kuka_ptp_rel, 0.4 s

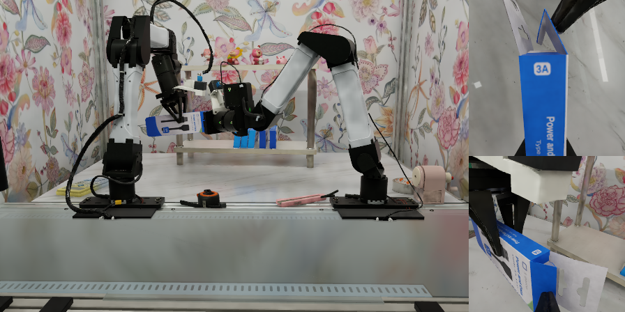R joints 70 106 50 49 37 1, 266 117 186, 83 55 -9, 55 -83 6, 0. L joints -9 102 98 -89 19 96, 304 205 188, -10 -30 -95, -97 25 2, 21. Camera -1071 -17 333, 98 4 -19, 4 -100 -1

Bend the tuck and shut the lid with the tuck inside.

R: PTP_REL {A1 -0.05, A2 -0.42, A3 0.02, A4 1.05, A5 2.23, A6 0.26}
L: PTP_REL {A1 -1.64, A2 0.09, A3 0.12, A4 -0.12, A5 -0.12, A6 0.11}
L: GRIP(19.0)
